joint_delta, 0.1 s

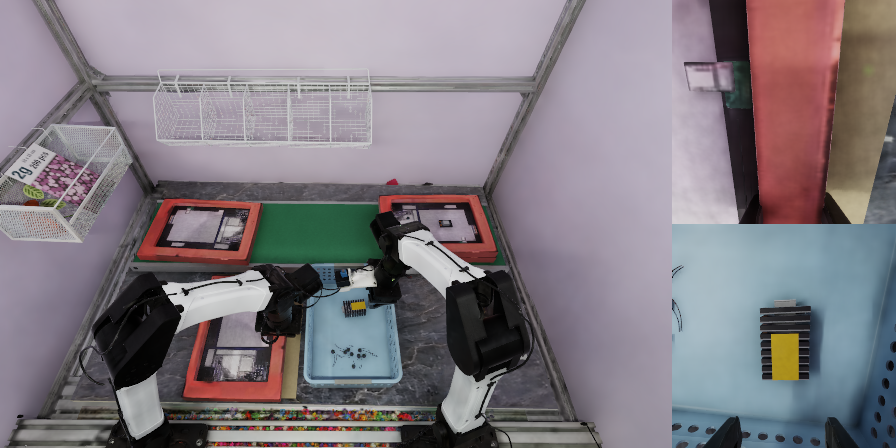R joints 19 103 75 -60 -16 -78, 305 -154 78, -4 26 -96, 99 12 -1, 45. L joints -49 108 70 -53 -9 -49, 237 71 30, 9 9 -99, 0 -100 -9, 31. Camera -108 -61 873, 63 0 -78, 0 -100 1

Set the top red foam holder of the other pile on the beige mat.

R500500501500500500502 L499497501501500501469
